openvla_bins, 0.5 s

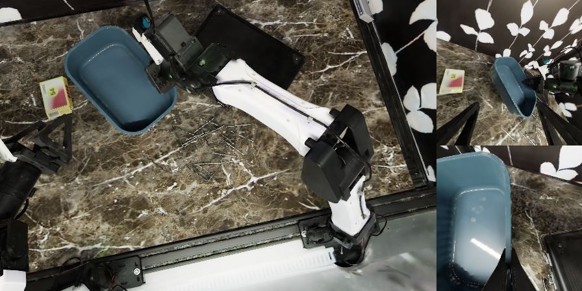R -146 -179 661, -57 -20 80, 69 -64 34, 5. L -316 -38 529, 23 -84 49, 84 -8 -54, 92. Camera 747, 1 -19 -98

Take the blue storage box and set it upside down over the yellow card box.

160 132 125 141 86 123 0 170 136 126 126 148 145 255
